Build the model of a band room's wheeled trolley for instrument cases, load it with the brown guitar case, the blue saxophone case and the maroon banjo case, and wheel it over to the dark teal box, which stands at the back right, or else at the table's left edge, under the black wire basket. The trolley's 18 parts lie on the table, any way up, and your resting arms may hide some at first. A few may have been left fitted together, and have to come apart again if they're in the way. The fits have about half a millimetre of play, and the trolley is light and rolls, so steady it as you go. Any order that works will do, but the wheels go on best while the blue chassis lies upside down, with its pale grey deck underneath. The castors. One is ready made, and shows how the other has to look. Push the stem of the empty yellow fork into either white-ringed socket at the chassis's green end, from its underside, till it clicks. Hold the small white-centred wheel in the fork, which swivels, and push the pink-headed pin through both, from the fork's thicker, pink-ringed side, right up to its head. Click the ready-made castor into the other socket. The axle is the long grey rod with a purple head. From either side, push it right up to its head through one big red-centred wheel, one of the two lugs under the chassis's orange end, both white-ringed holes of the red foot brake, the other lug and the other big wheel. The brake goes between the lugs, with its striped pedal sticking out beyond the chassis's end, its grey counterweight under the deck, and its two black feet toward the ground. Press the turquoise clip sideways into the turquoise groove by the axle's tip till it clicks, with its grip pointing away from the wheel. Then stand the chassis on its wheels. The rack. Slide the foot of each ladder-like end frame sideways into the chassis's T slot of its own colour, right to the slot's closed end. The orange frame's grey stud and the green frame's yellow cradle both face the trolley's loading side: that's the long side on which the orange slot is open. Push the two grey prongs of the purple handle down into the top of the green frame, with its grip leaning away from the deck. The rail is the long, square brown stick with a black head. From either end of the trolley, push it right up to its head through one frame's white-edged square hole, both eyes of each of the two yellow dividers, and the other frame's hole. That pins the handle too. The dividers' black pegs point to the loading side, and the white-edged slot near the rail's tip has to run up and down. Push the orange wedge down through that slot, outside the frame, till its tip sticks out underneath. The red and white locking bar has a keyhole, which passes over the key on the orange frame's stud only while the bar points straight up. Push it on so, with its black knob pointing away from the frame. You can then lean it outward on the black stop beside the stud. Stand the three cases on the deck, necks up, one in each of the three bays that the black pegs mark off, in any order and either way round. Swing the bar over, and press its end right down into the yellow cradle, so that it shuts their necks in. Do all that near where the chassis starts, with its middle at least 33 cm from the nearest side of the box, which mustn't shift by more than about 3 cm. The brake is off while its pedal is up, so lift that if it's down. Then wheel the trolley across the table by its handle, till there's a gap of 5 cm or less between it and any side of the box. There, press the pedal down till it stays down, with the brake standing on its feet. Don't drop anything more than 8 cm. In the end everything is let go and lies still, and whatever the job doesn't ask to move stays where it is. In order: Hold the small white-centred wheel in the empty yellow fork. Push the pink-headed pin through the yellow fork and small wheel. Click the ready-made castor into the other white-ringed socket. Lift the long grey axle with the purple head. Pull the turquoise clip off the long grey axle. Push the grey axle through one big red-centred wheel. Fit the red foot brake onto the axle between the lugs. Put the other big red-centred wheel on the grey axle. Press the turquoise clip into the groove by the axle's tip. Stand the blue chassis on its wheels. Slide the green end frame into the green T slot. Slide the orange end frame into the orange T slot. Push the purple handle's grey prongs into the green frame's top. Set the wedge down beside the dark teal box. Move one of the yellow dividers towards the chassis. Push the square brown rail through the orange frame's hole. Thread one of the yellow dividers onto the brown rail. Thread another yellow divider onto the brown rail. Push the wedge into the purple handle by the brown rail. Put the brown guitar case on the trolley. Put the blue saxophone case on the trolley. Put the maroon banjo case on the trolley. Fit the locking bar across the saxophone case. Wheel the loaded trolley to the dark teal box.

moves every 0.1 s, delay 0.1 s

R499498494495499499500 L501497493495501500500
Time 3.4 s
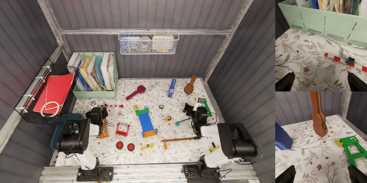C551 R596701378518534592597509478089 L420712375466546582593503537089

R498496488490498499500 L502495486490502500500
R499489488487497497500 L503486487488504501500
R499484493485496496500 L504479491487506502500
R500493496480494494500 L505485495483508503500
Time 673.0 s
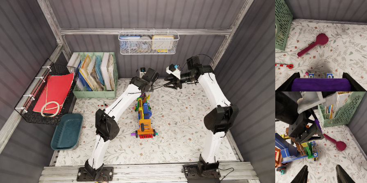C551 R539653388416551516518500598046 L506667393496575566600500506071

R500503501 L512498507502505500490
R500502501 L512498507502504500490
R500503501 L511498507502504500490
R500502501 L510498506502503500490
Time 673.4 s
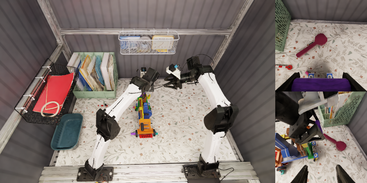C551 R539653388416551516518500598046 L506667394497575566600500504071

R500502501 L509498506502503500490
R500502501 L509498506502503500490
R500502501 L508499505502503500490
R500502501 L506499503
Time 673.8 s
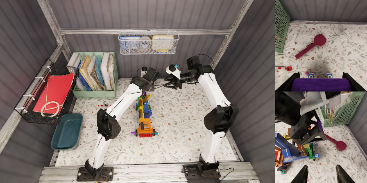C551 R539653388416551516518500598046 L508667395498574567600500502071

R500502501 L504499502
R500502501 L503499502
R500502501 L502499502
R500502501
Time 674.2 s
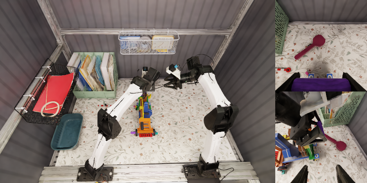C551 R539653388416551516518500598046 L508667395499574567600501501071

R500502501
R500502501
R500502501
hold
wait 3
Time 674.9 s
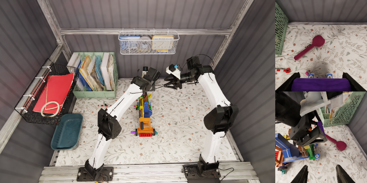C551 R539653388416551515518500598046 L509667395499574568600500501071

hold
hold
hold
L500500500500499499518
L499500500500499499518
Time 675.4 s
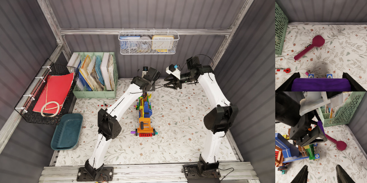C551 R539654388416551515518500598046 L509667395499573568600500501072

L500500500500499499517
L499502498
L498503497
L498503497
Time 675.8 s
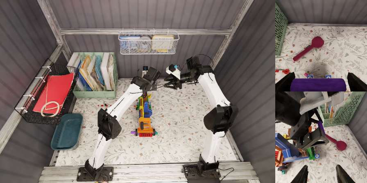C551 R539654388416551515518500598046 L509666396500573569600499501088

L494501490496500504500
L490499482493500506500
L492488480493503505500
L495480481495505503500
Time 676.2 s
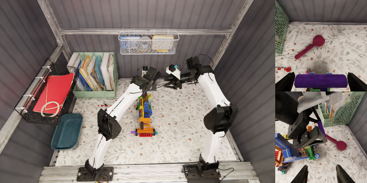C551 R539654388416551515518500598046 L508664393499574567600500501088

L495484485494508502500
L493492486491512503500
L485502488488516504500
L478507490486519504500
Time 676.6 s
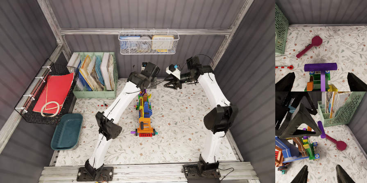C551 R539654388416551515518500598046 L508655390507575566600497493088

L468508489484521503500
L464498485485524500500
L464486479488527497500
L464475474492529493500
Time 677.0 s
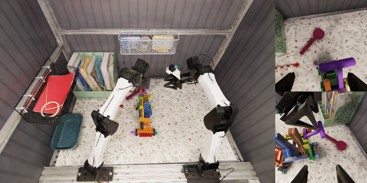C551 R539654388416551515518500598046 L498659391514584553598497480088

L467472478497528492460
L471476483501526493460
L480494498503523496476
L488511510504521499500
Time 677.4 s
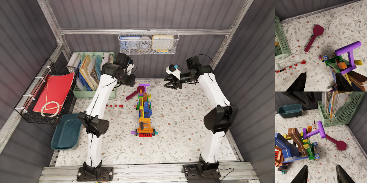C551 R539654388416551515518500598046 L485653389529584546592489462049

L496524519505519500500
L500529522505517501500
L502528522505514501500
L502530523505513502500
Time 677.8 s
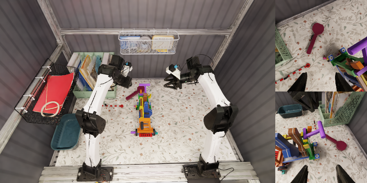C551 R539654388416551515518500598046 L481661394534584542585491448047

L501538524504512502500
L500542522502511503500
L498545520502511502500
L497544519503511502500
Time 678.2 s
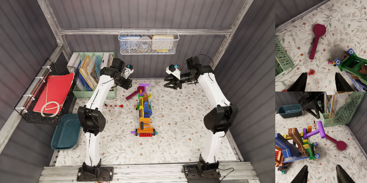C551 R539654388416551515518500598046 L481672400535584541581495441047

L496542516502511502500
L495543515502511502500
L495546513502511502500
L496541508501509501500
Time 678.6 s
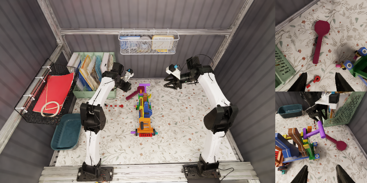C551 R539654388416551515518500598046 L479685404535585539576498435047

L496540506500509501500
L496539506500509500500
L495539504500509500500
L494540502500508500500
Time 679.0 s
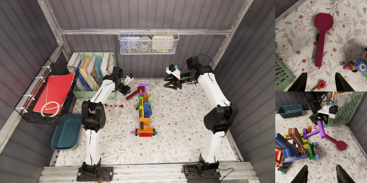C551 R539654388416551515518500598046 L477694405535586538573500432047

L495536501500508500500
L497530501501508500500
L498525501501507500500
L498522498500506499500
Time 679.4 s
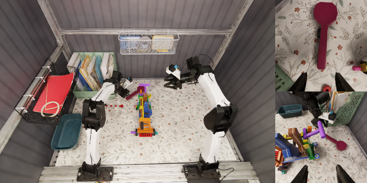C551 R539654388416551515518500598046 L475703406536586536570502428047

L498521496499505499500
L497520495498504499500
L497520494497504499500
L497520493496504499500
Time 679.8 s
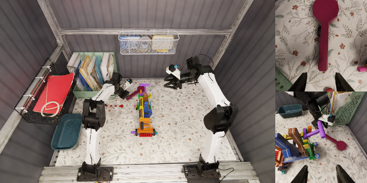C551 R539654388416551515518500598046 L474707406536586537568503427047

L498521493496504499500
L498520492496504499500
L499517492496503498500
L499514493497503498500
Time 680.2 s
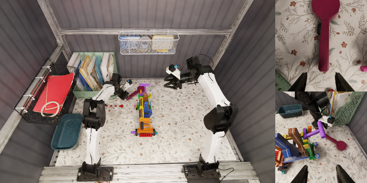C551 R539654388416551515518500598046 L474709406536587535567503426047

L499512494497503498500
L499512494497503498500
L500511494497503498500
L500510494497502499500
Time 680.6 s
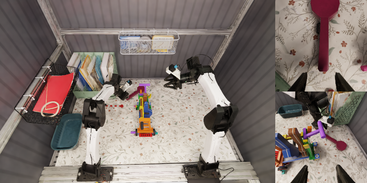C551 R539654388416551515518500598046 L474710406537586535566502425047

L500508495
L501503497
hold
hold
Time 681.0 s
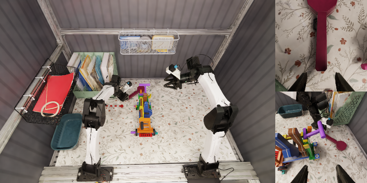C551 R539654388416551515518500598046 L474712404538587532565500424047

hold
L502504504501500500500
L504509507
L506514509
L507515509
L508510510
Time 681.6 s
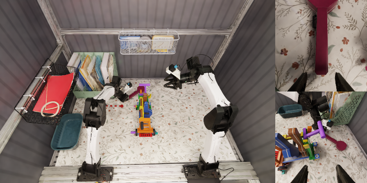C551 R539654388416551515518500598046 L474718405538588530565498424047

L507502510503499499500
L507499510504499499500
L508499509503499499500
L509501508
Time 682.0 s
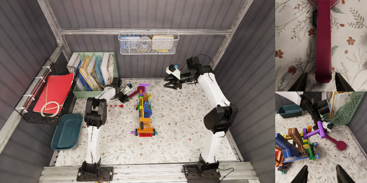C551 R539654388416551515518500598046 L474720406538587531565499424046

L509504506
L509504506
L508500506
L507497506
